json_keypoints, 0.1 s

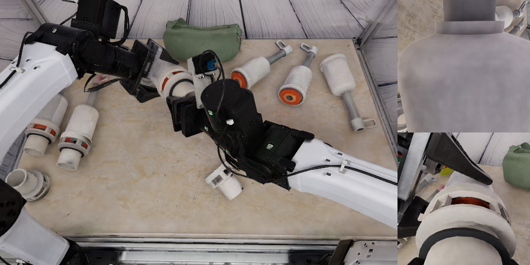R 322 40 251, 74 55 -39, 49 -84 -25, 63. L 395 89 232, 28 -68 -68, 58 -44 68, 71. Camera 5 1 695, 47 2 -88, 1 -100 -1
{"right": {"points": [232.8, -25.9, 297.2, 301.5, 74.7, 261.1, 341.9, 5.0, 239.9]}, "left": {"points": [361.6, 170.5, 313.3, 421.4, 68.7, 262.7, 368.0, 109.2, 200.6]}}

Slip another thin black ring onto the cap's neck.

{"right": {"points": [237.9, -21.0, 295.0, 310.8, 72.5, 256.6, 343.6, 16.2, 240.5]}, "left": {"points": [361.6, 170.5, 313.3, 416.4, 72.6, 256.8, 373.1, 105.4, 206.4]}}
